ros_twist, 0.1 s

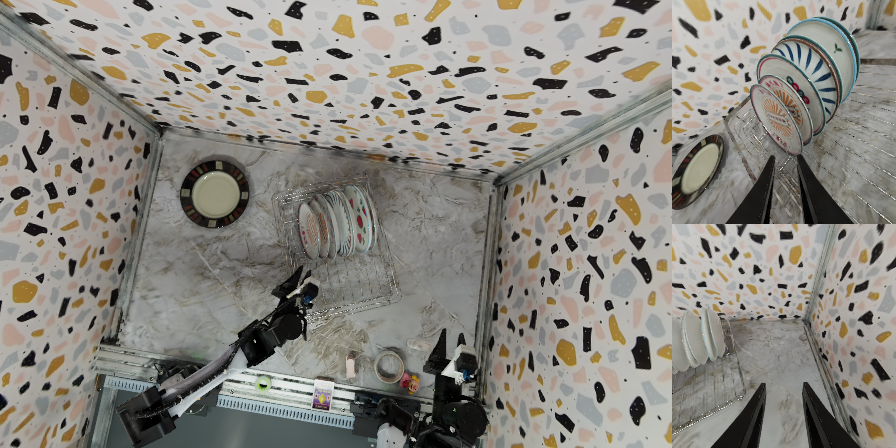R 282 -378 296, 92 -10 -38, -10 -99 4, 36. L 370 0 165, 90 -20 -40, -35 -86 -37, 23. Camera 399 -89 1119, 12 2 -99, 16 -99 0

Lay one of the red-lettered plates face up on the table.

right_twist: {linear: {x: 0.000, y: 0.000, z: 0.000}, angular: {x: 0.00, y: 0.00, z: 0.00}}
right_gripper: {position: 0.036}
left_twist: {linear: {x: 0.062, y: -0.200, z: -0.059}, angular: {x: -0.66, y: -0.05, z: 0.24}}
left_gripper: {position: 0.021}
